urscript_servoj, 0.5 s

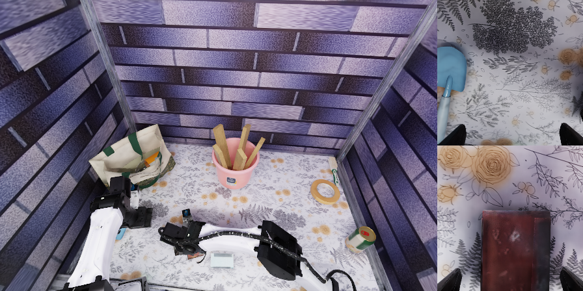R joints 73 131 104 -49 20 55, 199 151 27, 39 11 -91, 26 -97 0, 90. L joints 11 68 56 -65 2 7, 226 345 134, 24 2 -97, 9 -100 0, 88. Camera -115 51 885, 70 -1 -71, -1 -100 1
servoj([1.2761, 2.2897, 1.8152, -0.8572, 0.3421, 0.9583]) # right
rq_move(9) # right
servoj([0.1962, 1.1831, 0.9783, -1.1361, 0.0416, 0.1154]) # left
rq_move(16) # left

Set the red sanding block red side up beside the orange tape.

servoj([1.2772, 2.2901, 1.7910, -0.8400, 0.3442, 0.9589]) # right
rq_move(6) # right
rq_move(15) # left
